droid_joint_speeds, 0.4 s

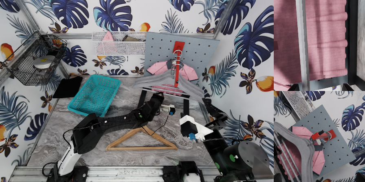R joints 2 22 61 -38 -13 -56, 165 -263 423, 97 25 2, 12 -55 83, 93. L joints -60 130 97 18 -30 82, 394 -207 183, 85 -47 -23, -20 10 -97, 53. Camera -55 -61 798, 63 0 -78, 0 -100 0

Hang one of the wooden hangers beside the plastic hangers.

[0.00, 0.00, 0.00, 0.00, 0.00, 0.00, 0.00, -0.25, -0.47, -0.51, -0.36, -0.24, -0.41, 0.43]
